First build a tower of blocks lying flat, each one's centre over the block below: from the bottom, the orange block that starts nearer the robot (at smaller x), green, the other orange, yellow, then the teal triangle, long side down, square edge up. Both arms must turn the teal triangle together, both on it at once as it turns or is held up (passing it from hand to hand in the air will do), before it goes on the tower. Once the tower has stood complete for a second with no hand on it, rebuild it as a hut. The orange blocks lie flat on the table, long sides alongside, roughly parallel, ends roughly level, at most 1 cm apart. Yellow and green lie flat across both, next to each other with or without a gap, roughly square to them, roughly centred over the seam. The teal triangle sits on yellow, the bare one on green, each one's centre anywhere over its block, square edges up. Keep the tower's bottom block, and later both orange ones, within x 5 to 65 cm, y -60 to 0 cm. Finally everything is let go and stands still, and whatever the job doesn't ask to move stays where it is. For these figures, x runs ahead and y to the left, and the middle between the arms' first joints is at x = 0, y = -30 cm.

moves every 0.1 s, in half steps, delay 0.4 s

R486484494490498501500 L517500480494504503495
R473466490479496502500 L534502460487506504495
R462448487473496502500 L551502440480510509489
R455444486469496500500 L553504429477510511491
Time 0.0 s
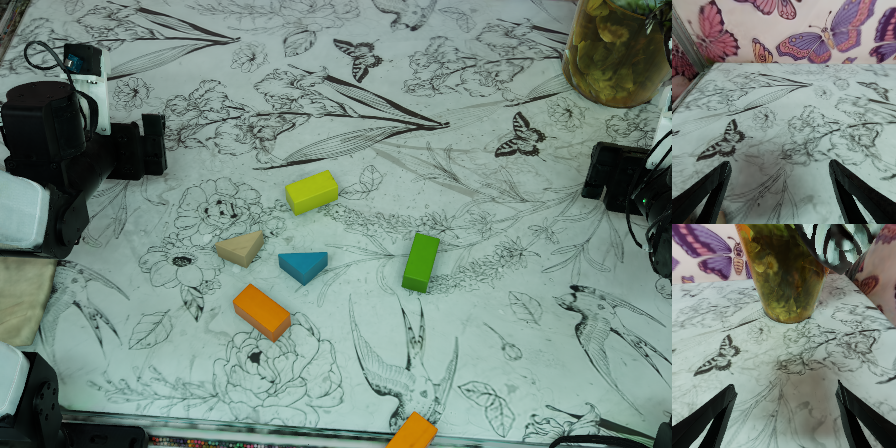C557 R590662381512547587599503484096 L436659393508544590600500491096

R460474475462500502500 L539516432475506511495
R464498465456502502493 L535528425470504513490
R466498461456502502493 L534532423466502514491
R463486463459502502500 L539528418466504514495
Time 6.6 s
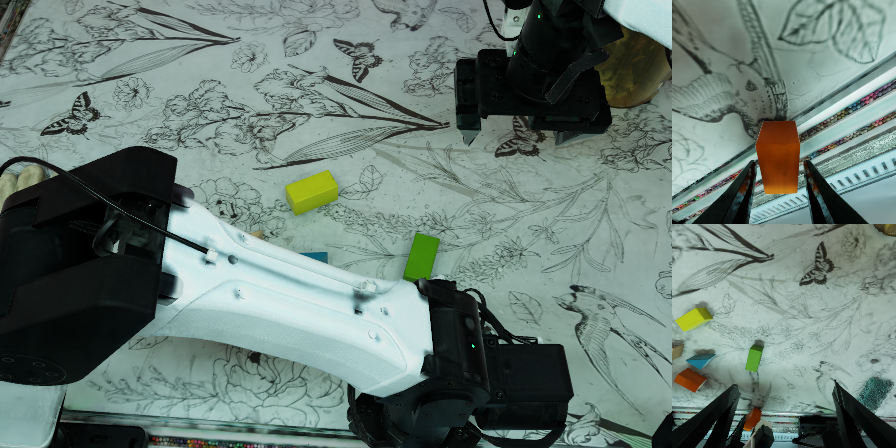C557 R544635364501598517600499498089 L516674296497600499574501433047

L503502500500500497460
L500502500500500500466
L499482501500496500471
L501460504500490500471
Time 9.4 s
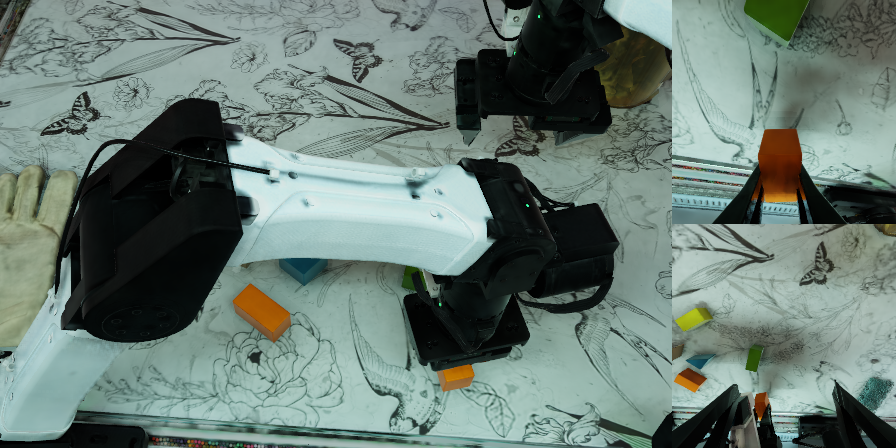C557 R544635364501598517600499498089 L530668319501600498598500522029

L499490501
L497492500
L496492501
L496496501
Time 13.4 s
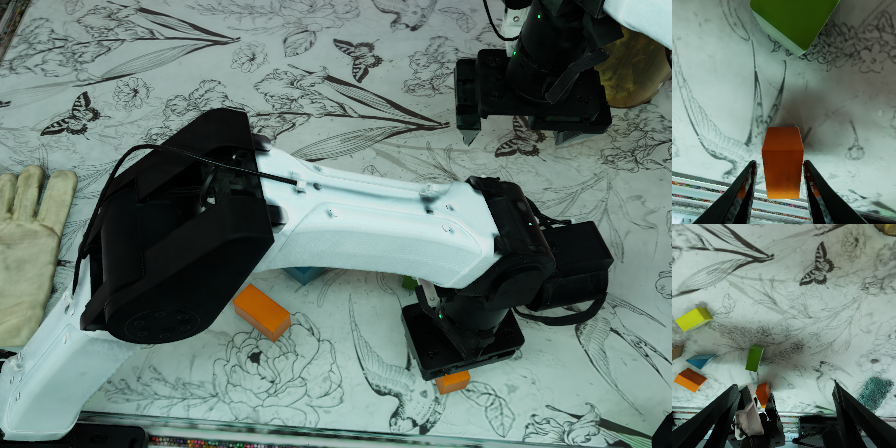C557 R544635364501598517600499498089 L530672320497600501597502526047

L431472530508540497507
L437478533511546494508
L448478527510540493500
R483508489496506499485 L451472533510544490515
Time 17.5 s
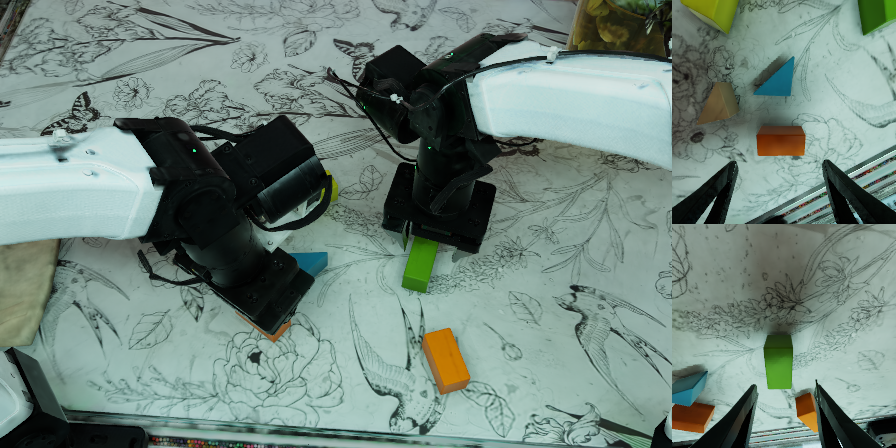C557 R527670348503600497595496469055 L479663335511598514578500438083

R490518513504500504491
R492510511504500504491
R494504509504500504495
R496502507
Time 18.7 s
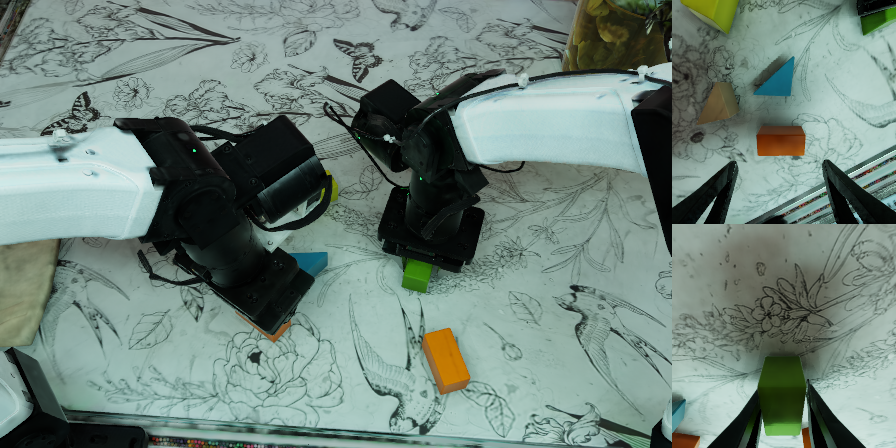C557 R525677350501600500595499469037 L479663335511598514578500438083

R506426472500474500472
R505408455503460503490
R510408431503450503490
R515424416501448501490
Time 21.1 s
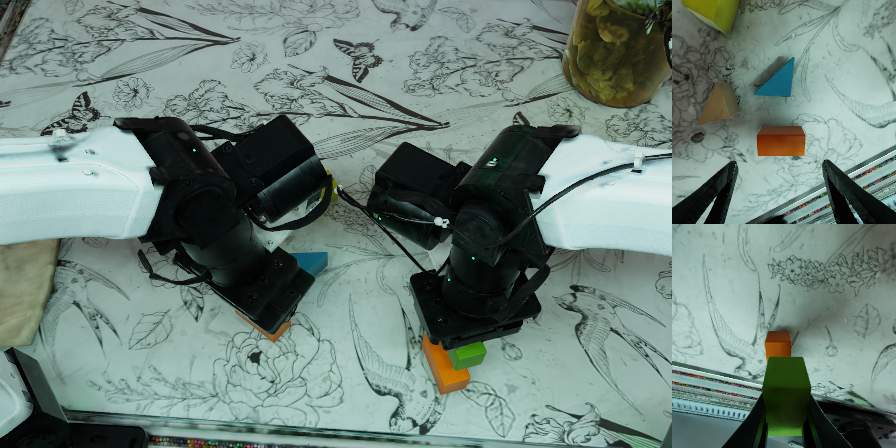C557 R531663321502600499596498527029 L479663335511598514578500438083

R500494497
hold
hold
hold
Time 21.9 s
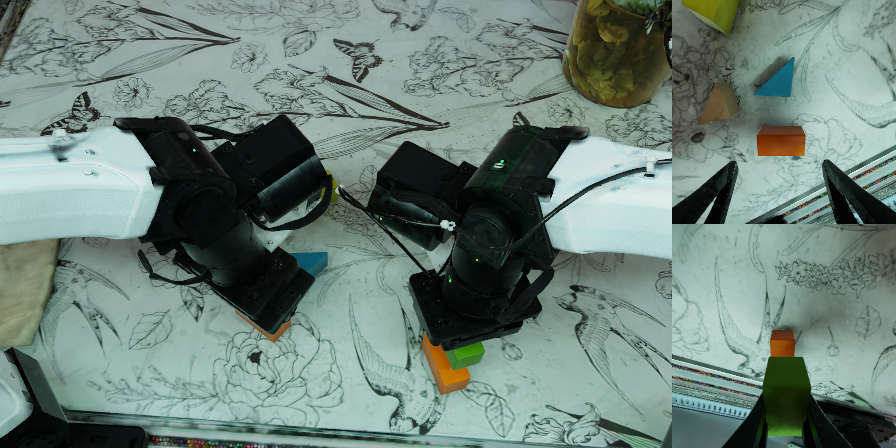C557 R530661321500600501596500528029 L479663335511598515578500438083

R490528501507506501490 L494554497497506503500
R487526507506506503490 L496548499
R492526509504506501490 L499540501
R492524511504506501490 L499538499
R493524510 L497538497
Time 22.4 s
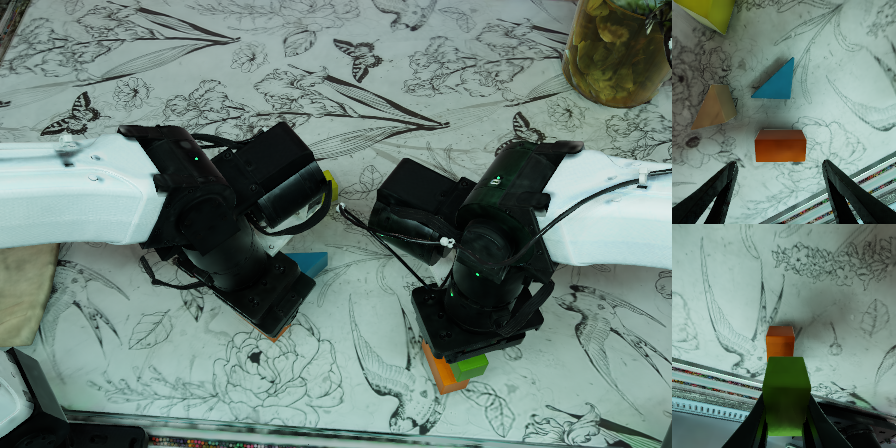C557 R531665319501600500596499529029 L479667335511598515578500437083

R496520510 L496532496
R496514510 L496532496
R497510508 L494532494
R499508507 L494532494
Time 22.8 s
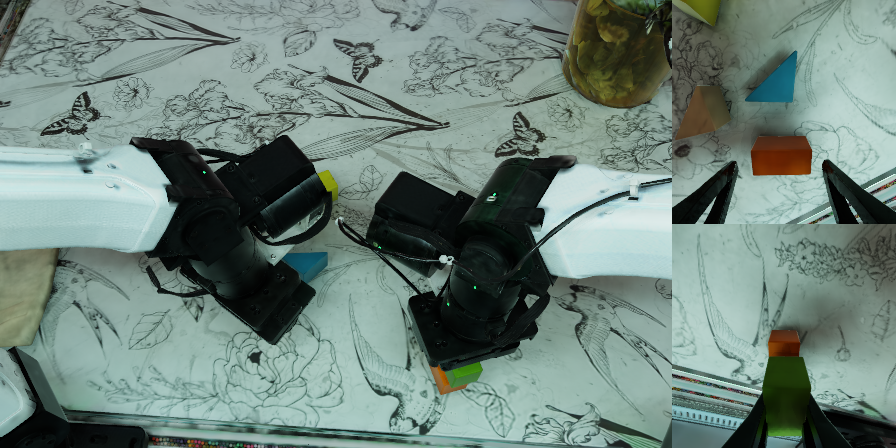C557 R530668318500600501596499528029 L480670335512598515577500436083

R499508507 L493526493497502503494
R500508506 L494522494499502501494
R500508506 L493518493
R499504504 L491520492
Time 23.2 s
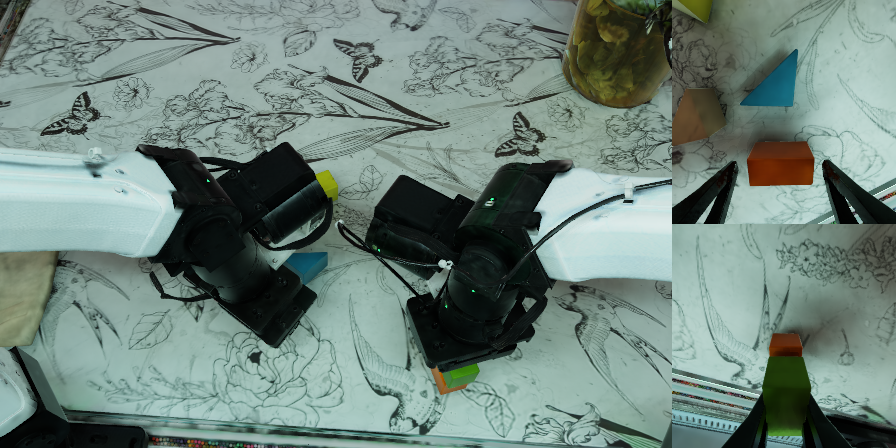C557 R530668319499600502596500528029 L480672335512598515577500436083

L491518492
L494514494
L497508497
L499504499
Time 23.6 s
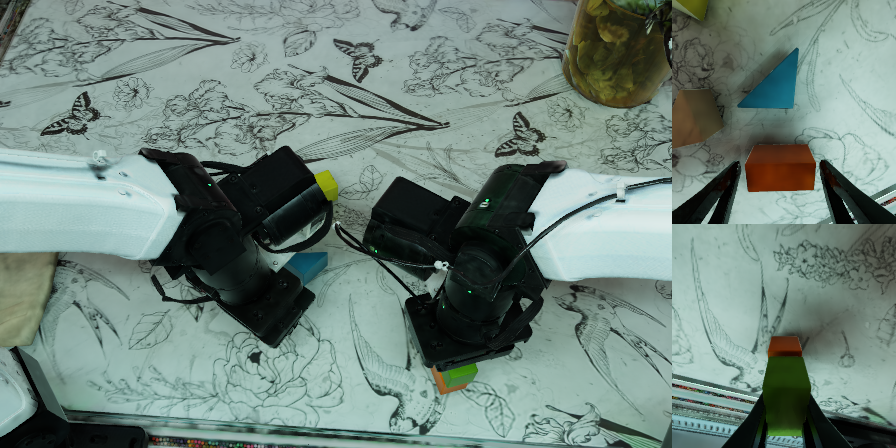C557 R530669319501600502596499527029 L480673335512598515577500436078

hold
hold
hold
hold
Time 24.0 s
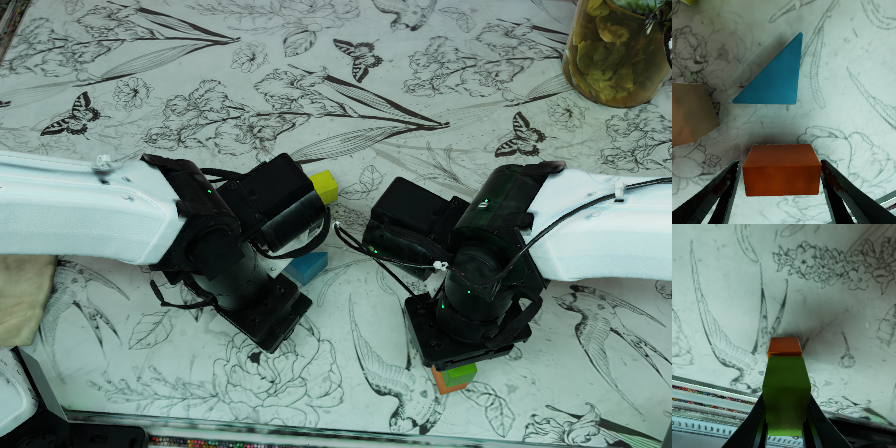C557 R530670319501600502596499526029 L479675335512598515577501436078

R501502501500498500504 L499502499497498500485
R501504501 L500502497497498500485
R501504501500498500518 L500500497497498500460
R501504501500500500518 L501500499499500499460
R500474500500500500512 L501478499500500500460
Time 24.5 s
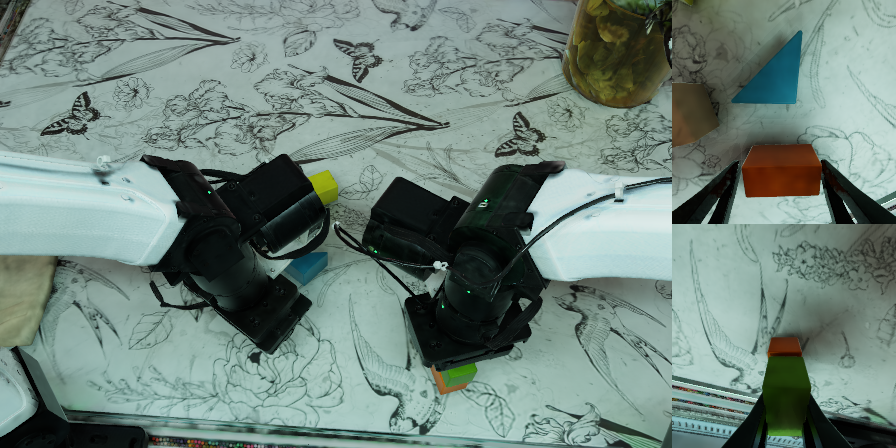C557 R530670319501600502596499526029 L479675335512598515577501436071

R503444497 L504456499500502500460
R506420514499492501500 L516442496500508500460
R511404531499486507500 L530432496501514496490
R516424527497486506500 L528446494501514496490
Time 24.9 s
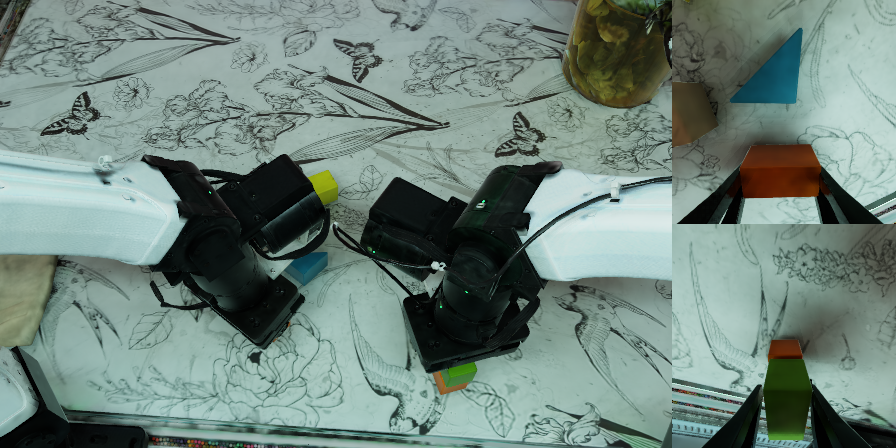C557 R530670320501600503596498526046 L479675335511598514577500436060

R531452537494478506500 L530454487501516499490
R534474545490468507500 L534456483500518500490
R533480558490464510500 L541452484501520499490
R524484566492458514500 L548454486501520499490
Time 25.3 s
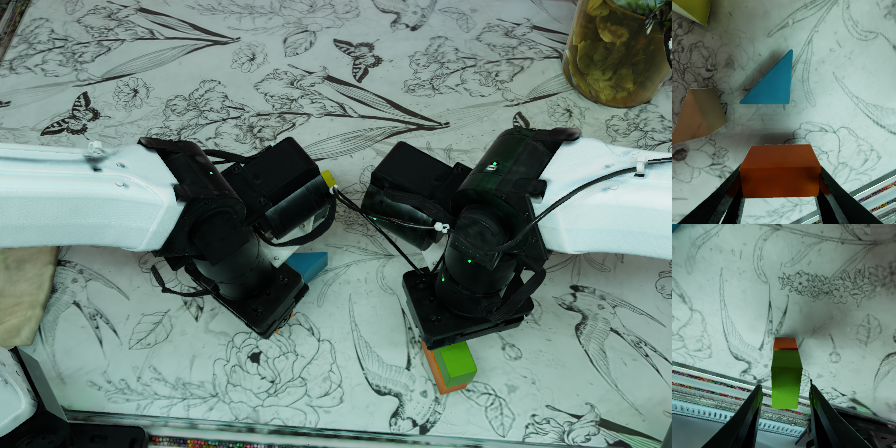C557 R530659325499600504596500529046 L481669335512598514575500434060

R520490568490452516500 L548462483500522500490
R519492564492454517500 L545466480499522501490
R519492566492452517508 L548466480499522501490
R517492568493452518508 L551466480500522500490
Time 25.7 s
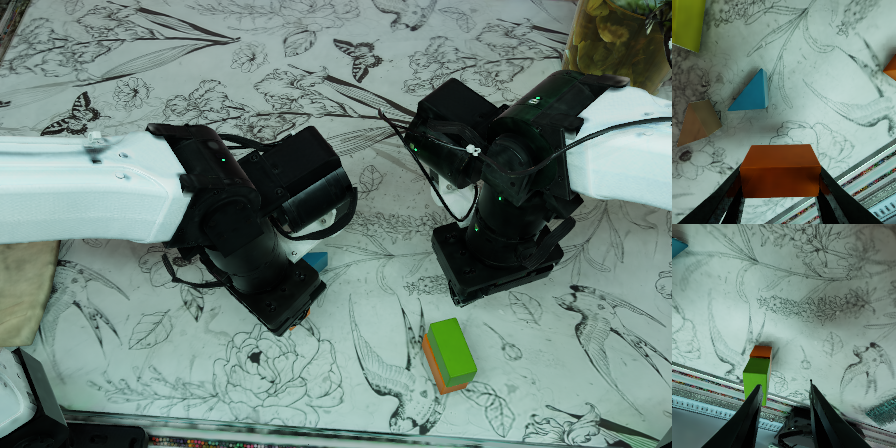C557 R537657335498600502592501538046 L487663333514598513569500428059

R514492565492454520500 L551470480500520500490
R516492566492454520500 L556472477500522500490
R517490565492452520500 L561470476500524500490
R512488551493460518500 L554474480500522500490
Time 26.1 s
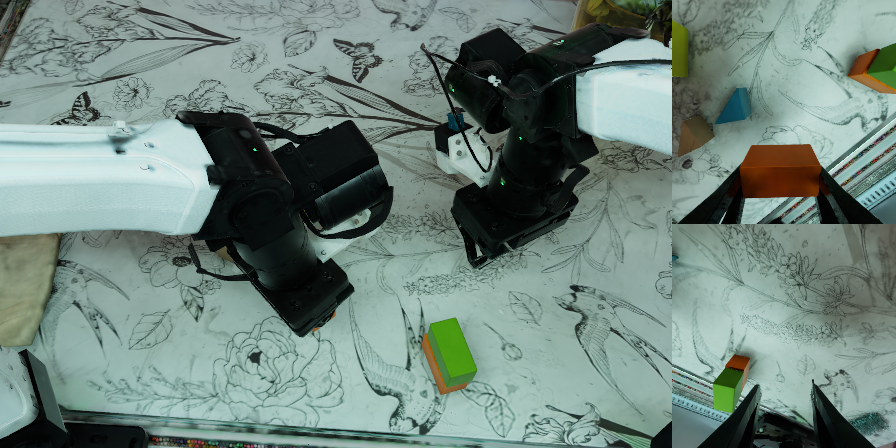C557 R543658347495600497584506554053 L494659331514598512561500421059

R502486524493470516500 L558474479500522500490
R493486499493480513500 L564474476500526500490
R489486489494488511500 L578476470500530500490
R487486490494494511500 L578478470500530500490
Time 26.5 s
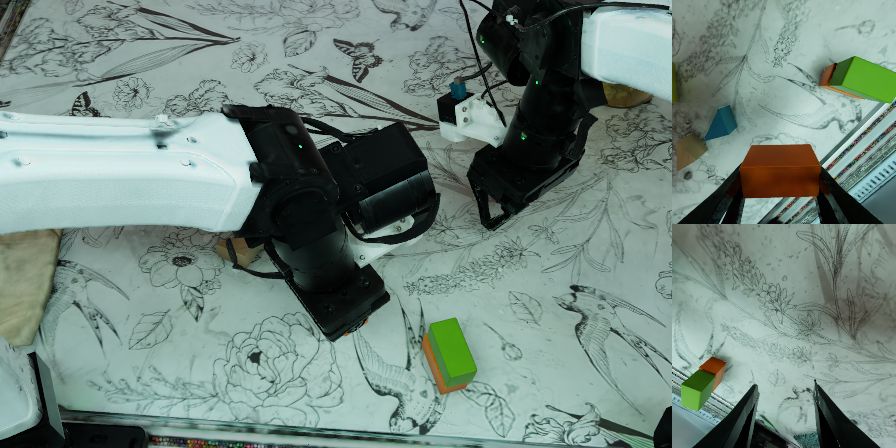C557 R548660361491599493573511568053 L503656328516598510553500415059

R487488490496496510500 L555482476500522500490
R487488490496498510500 L544488479500520500490
R489488494497498508500 L537490480500518500490
R492490497499500507500 L542490480500518500490
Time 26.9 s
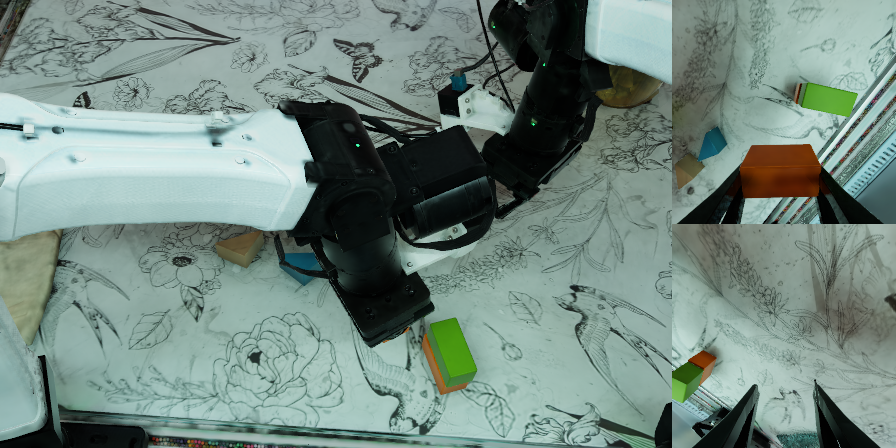C557 R548659362490599492567513573053 L514654325516598508542501409059

R496492501 L538490481500516500490
R500496500 L531492483500514500490
R501496501 L525494486500512500490
R503498503 L524496484499512499490
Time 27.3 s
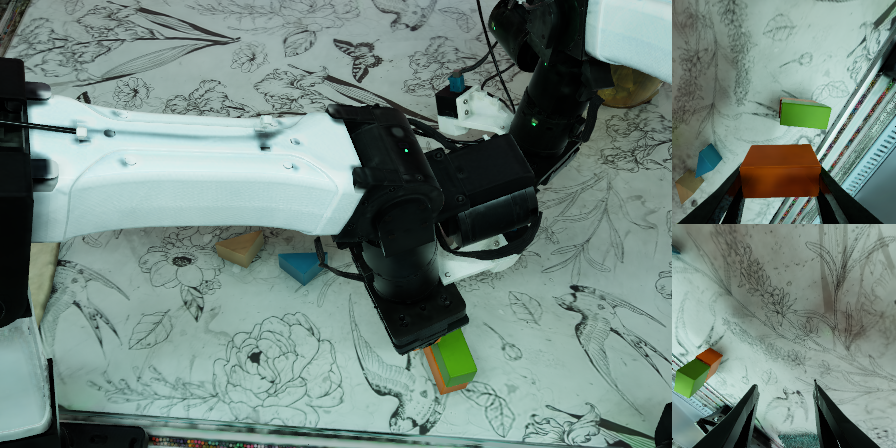C557 R547658360487599489566517573053 L520653323516598507535501406059

R503498503 L525498486500510497490
R501498501 L527496484500510497490
L528494486500510497490
L528492489501510496490
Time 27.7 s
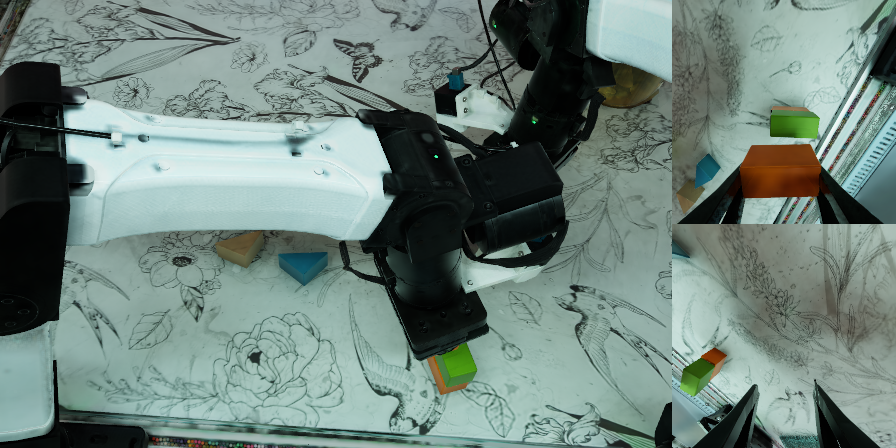C557 R546658360486598489566518573053 L523654322516599506530501405059

L521490490500508497490
L514490491500506497490
L514490491500506497490
L511490491
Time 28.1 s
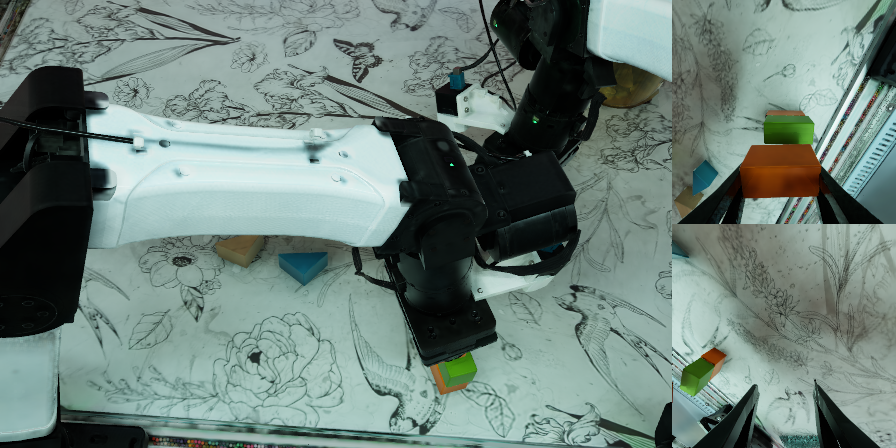C557 R547658360486598489566518573053 L526655321516599505527501404059

L511490491
L508492491
L506496494
hold
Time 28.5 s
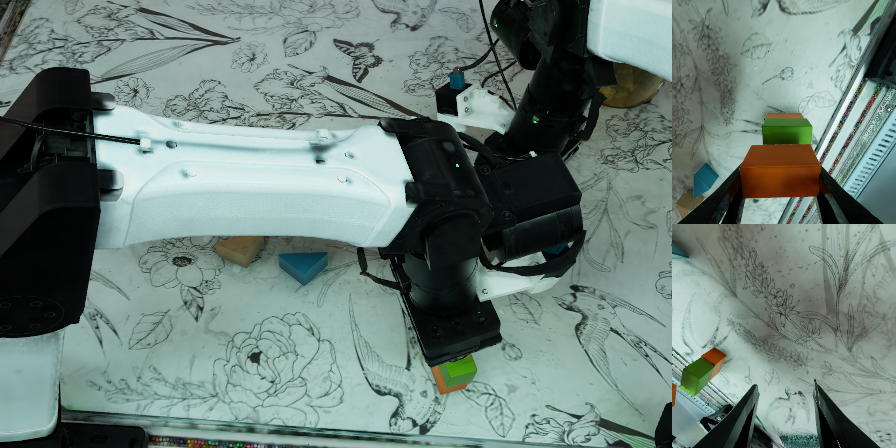C557 R547658360486598489566518573053 L526655321516599505526501403059

hold
hold
hold
hold
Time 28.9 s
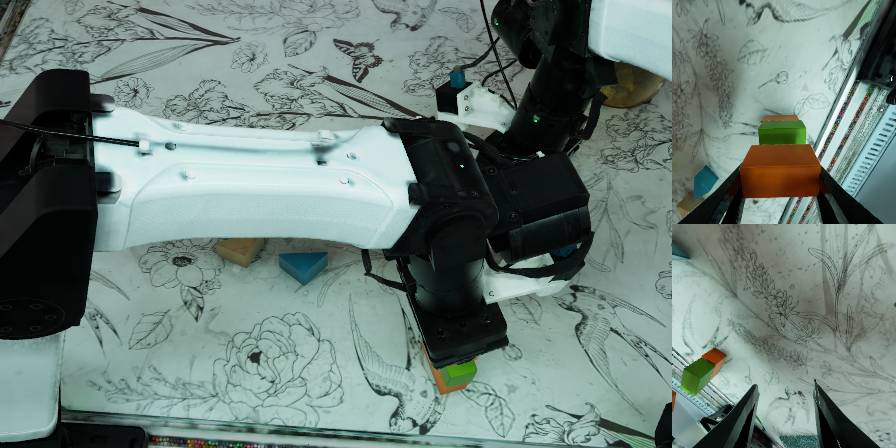C557 R547658360485598489566518573053 L527654320517598505524501403059

L503510500500498497490
L506518500
L506524500
L504530499
L501528499
L501528499
L499526499
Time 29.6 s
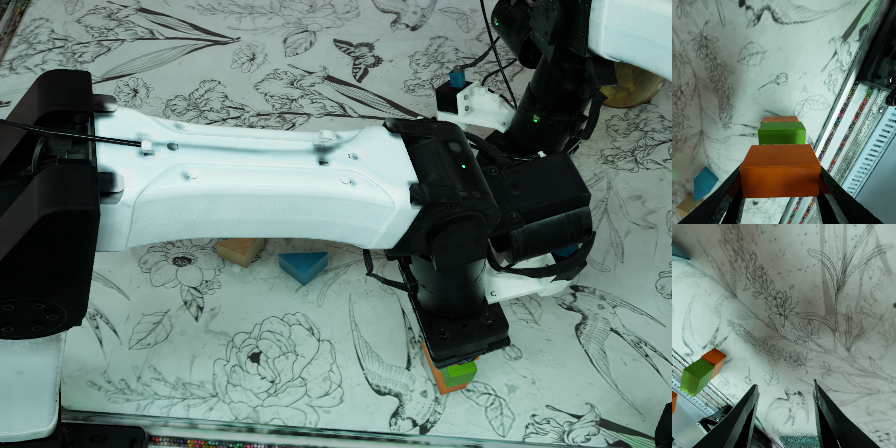C557 R547658361485598490566518573053 L528654320518598505524501403059

L499530499
L496528499
L499522499
L499516499
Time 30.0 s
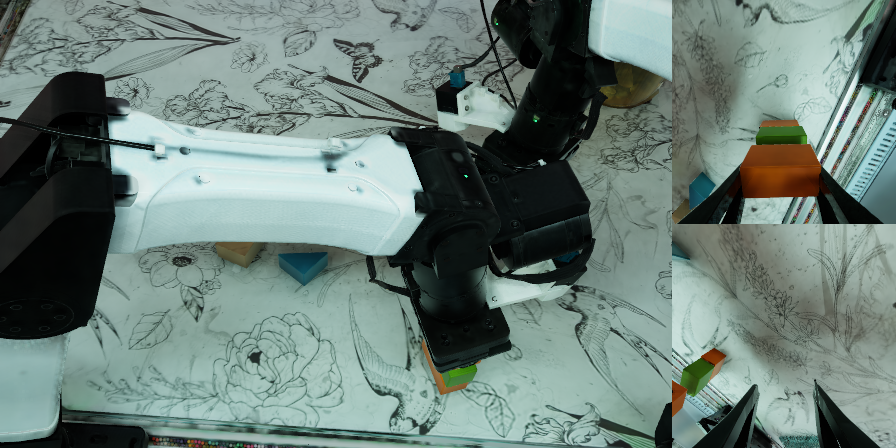C557 R547658361485598490566517573053 L529656320518598505524501403059

L499514499
L499514499
L496514499
L496510499
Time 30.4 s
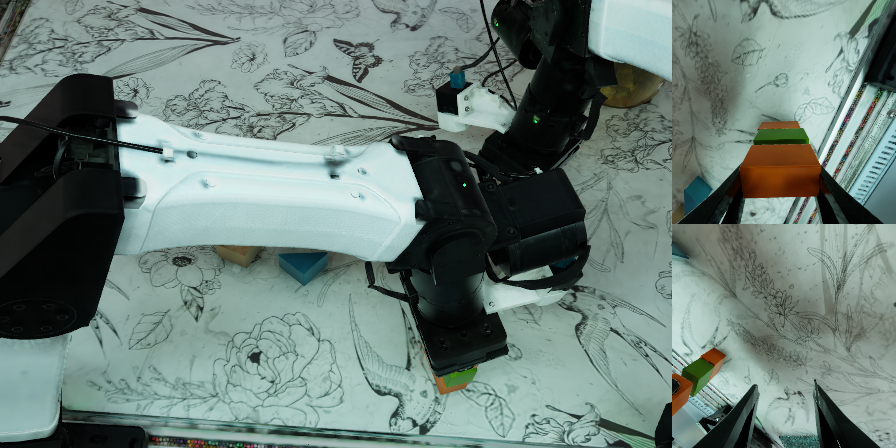C557 R547658360486598489566517573053 L529659320518598505524501403059

L499506499
hold
hold
hold
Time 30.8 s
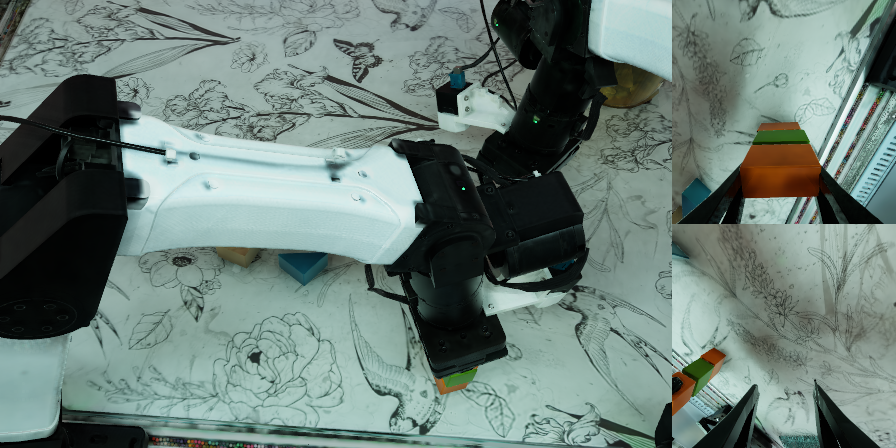C557 R547658360486598489566518573053 L529660320518598505524501403059

hold
hold
R479498507503486506500 L497504500500498500504
R455498514507474513500 L497506500
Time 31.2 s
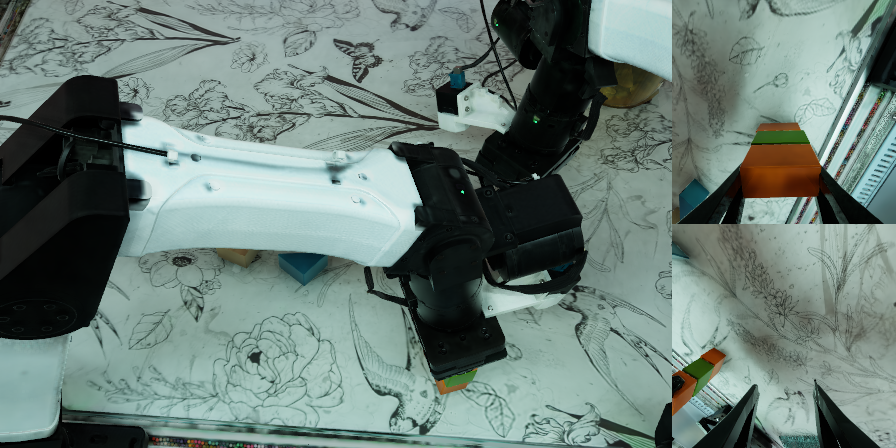C557 R547658360486598489566517573053 L529660320518598505525500403059

R434498522510462518500 L499504501500500500518
R415498529511454525500 L497502500500500500518
R408502530511452528500 L497474500500500500512
R410504529509452528500 L500444500
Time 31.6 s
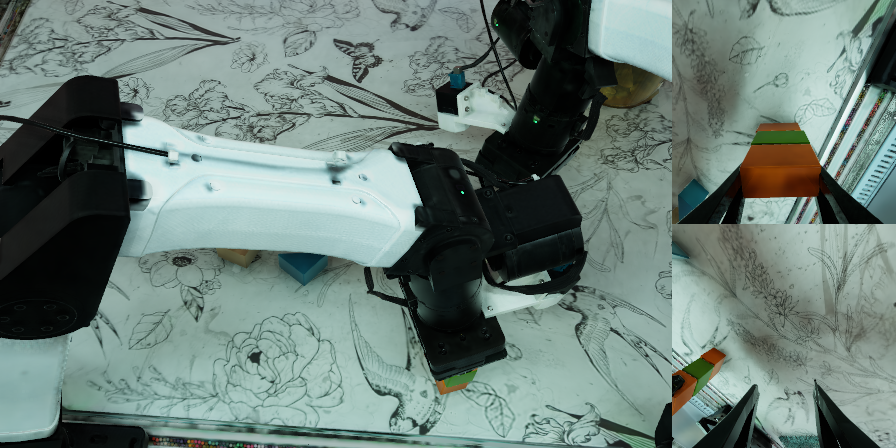C557 R546658361485598490564517575053 L529660320518598505525500403060

R410504529510450530500 L486418500500492500500
R407502529510450530500 L475400497499486499500
R410504523510450530500 L438424492496474501500
R411504522509452528500 L412442489494464503500
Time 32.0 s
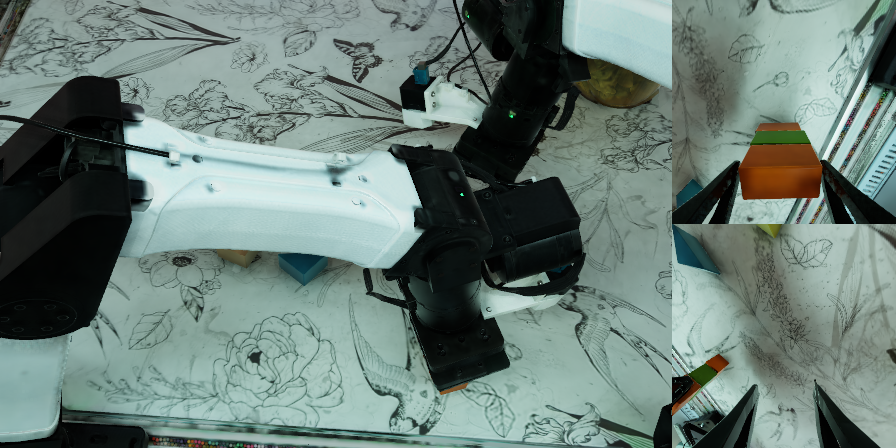C557 R535657364478597492545518587053 L528660320517598505525500403076

R431504516506462523500 L419462490496466504500
R432504517506462523500 L417484491494462506500
R431506516507462524500 L418496492496458504500
R436506513504466521500 L426496495497464503500
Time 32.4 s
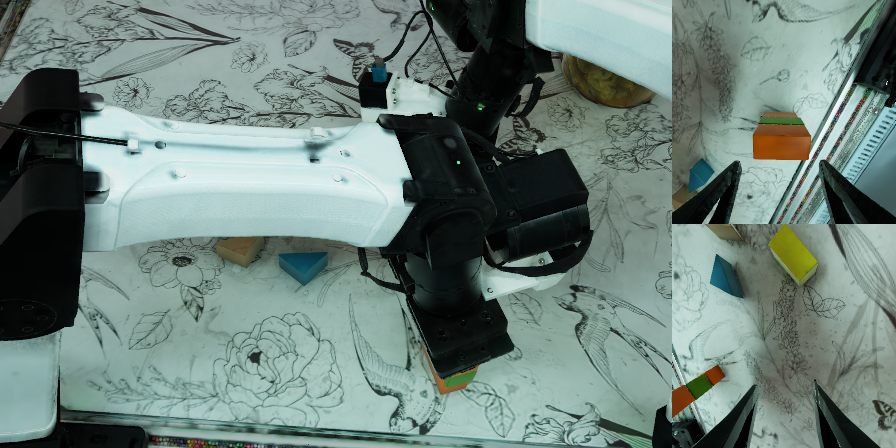C557 R524657368469595491523517596053 L524650319518598505534498406076

R432510509504464521500 L431490496499462499500
R428510513506462523500 L428490499499458499500
R436510510503466520500 L435494500500462500500
R435512509504466521500 L432496503500460500496
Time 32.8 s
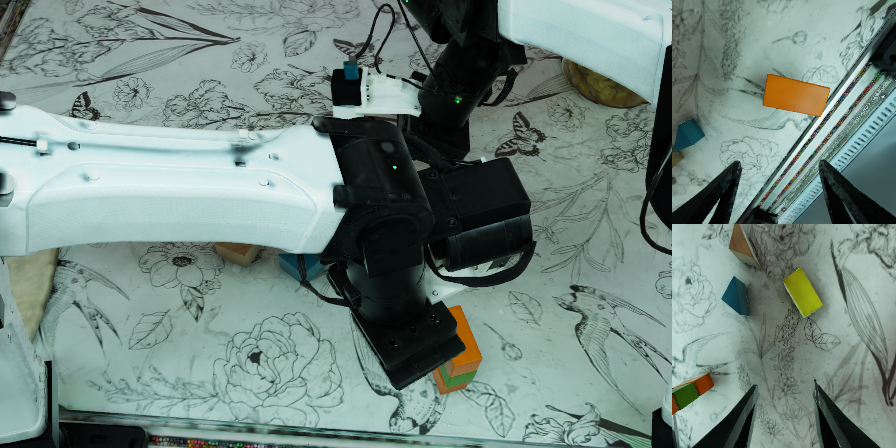C557 R517657371464593490508514599053 L512651316512599503548497412076

R434512507503464523500 L426500503500456500500
R442512505503468520500 L432500506501462501500
R442514505502468518500 L434500505501460501500
R446516500500470517500 L438502506501462501500
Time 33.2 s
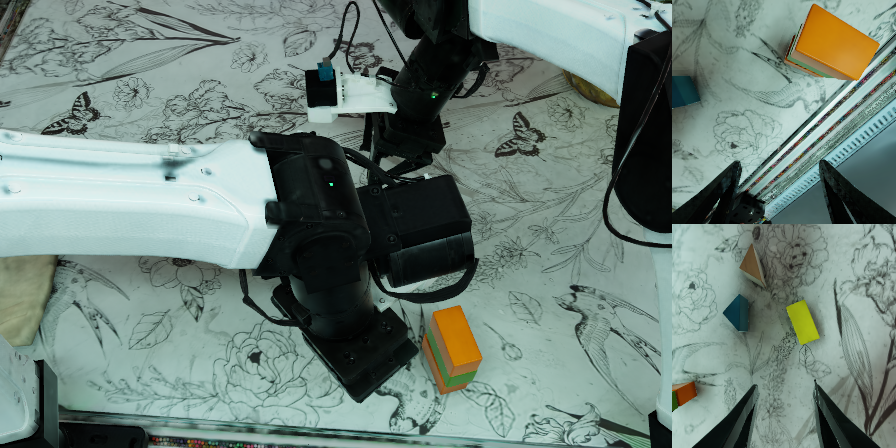C557 R509658374459590488492509599053 L502652313510599502562495422076

R448516502500470517500 L432506506500462503500
R460516495497476514500 L452498509501472501500
R469516492496480513500 L460496509503476500500
R473514490496484510500 L463498506501478501500
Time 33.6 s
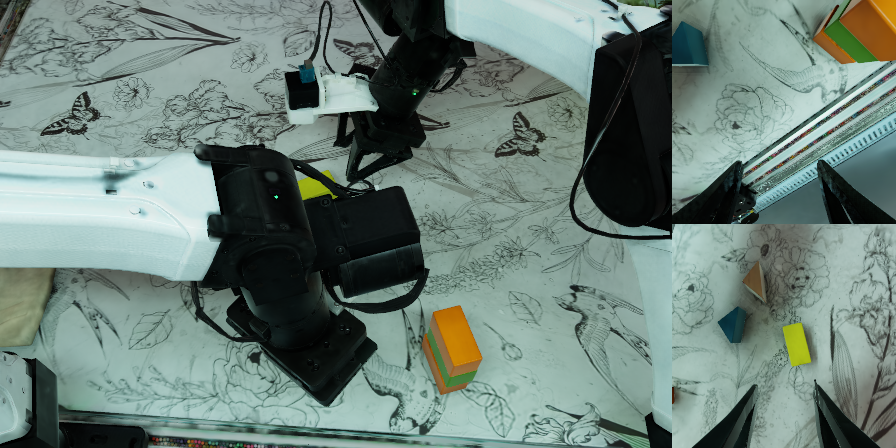C557 R501659377454588486476503597053 L491655312508600501577495436073

R473514493496486510500 L459502504503480503500
R473516493494486509500 L463498506503482503500
R473516493494488509500 L467496504503484503500
R475516492494488509500 L469496506503484503500
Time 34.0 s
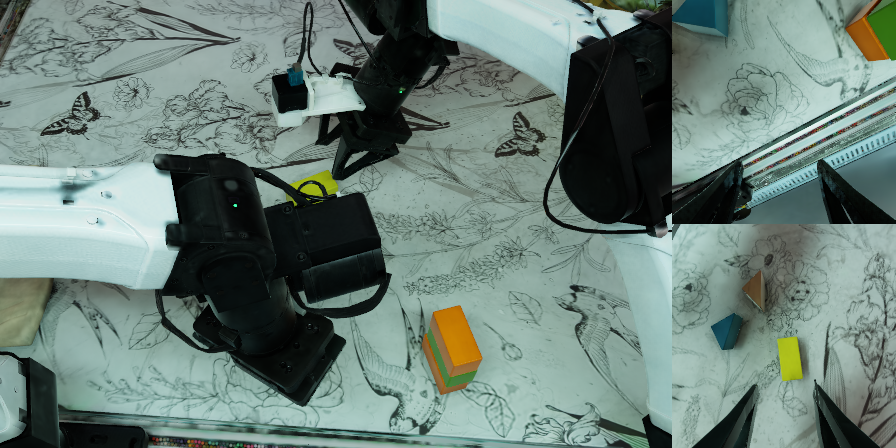C557 R498660377452586483468501595053 L485657311507600501584495446073

R476516490494490509500 L468498507503486503500
R477514492494490509500 L466498506503486503500
R477514492496490507500 L470496507503488503500
R479512493494492506500 L476494507503492503500
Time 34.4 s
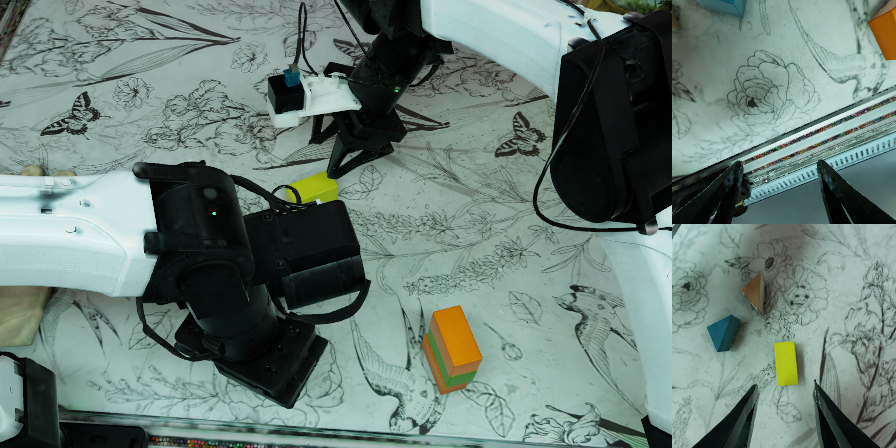C557 R496661378451585482465499594053 L482657311507600501588495452073

R480512492494492506500 L480494509503494503500
R483512492494494506500 L482494507
R484514490493494504500 L483492506
R487514490493496504500 L483492506
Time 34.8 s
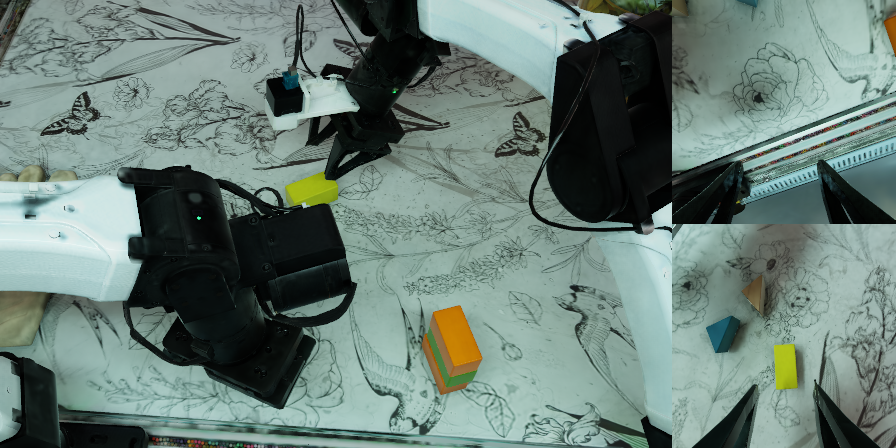C557 R495661378451585482463498593053 L480658311506600501590495456073

R490508493494496503500 L483492506
R496500496 L484494507
R497496500 L489496506
L493500504
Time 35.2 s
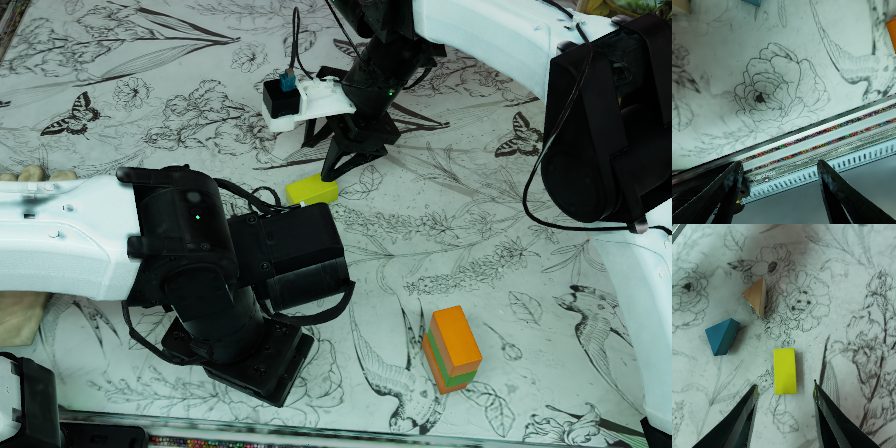C557 R493663377450584479461499592053 L479658311506600501590495457073

L496500501
hold
hold
hold
